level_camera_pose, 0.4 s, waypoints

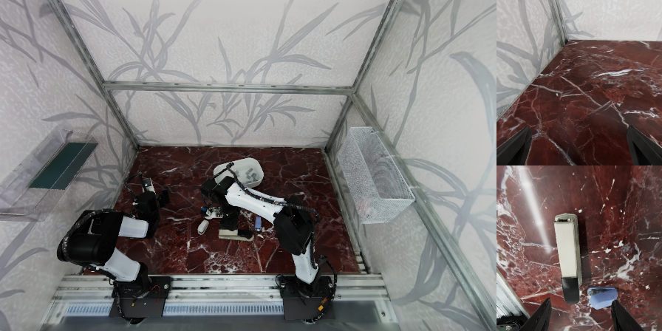R -41 794 347, 9 100 0, 12 -1 99, 57. L -423 815 494, -39 36 85, 92 14 36, 93. Camera 901, 2 78 63, 100 -3 0
R490698337509600500512499599057 L394704374461536585592514536093

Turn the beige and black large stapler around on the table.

R491701334518598497509501600056
